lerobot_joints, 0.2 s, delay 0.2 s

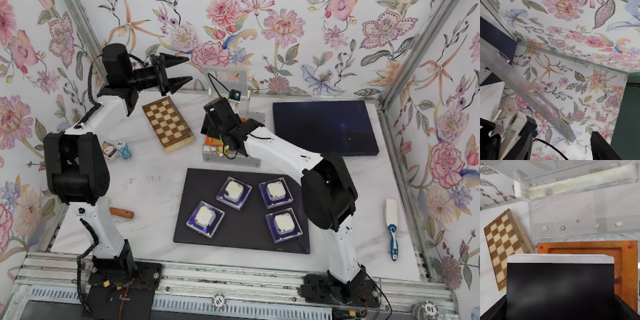R joints 47 120 101 -24 21 44, 436 68 169, 73 25 -64, 3 -94 -33, 87. L joints 2 110 90 15 66 -102, 504 171 327, 44 -90 -4, 27 9 96, 54. Camera -149 -29 865, 55 4 -83, 7 -100 1
{"right_j1.pos": 46.6, "right_j2.pos": 119.7, "right_j3.pos": 101.1, "right_j4.pos": -24.2, "right_j5.pos": 20.5, "right_j6.pos": 43.7, "right_grip.pos": 92, "left_j1.pos": 2.2, "left_j2.pos": 110.0, "left_j3.pos": 89.6, "left_j4.pos": 14.8, "left_j5.pos": 65.9, "left_j6.pos": -102.1, "left_grip.pos": 58}

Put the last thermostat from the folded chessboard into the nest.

{"right_j1.pos": 48.5, "right_j2.pos": 125.0, "right_j3.pos": 107.9, "right_j4.pos": -30.8, "right_j5.pos": 31.8, "right_j6.pos": 40.5, "right_grip.pos": 75, "left_j1.pos": 1.5, "left_j2.pos": 113.3, "left_j3.pos": 94.8, "left_j4.pos": 8.4, "left_j5.pos": 66.6, "left_j6.pos": -103.8, "left_grip.pos": 58}
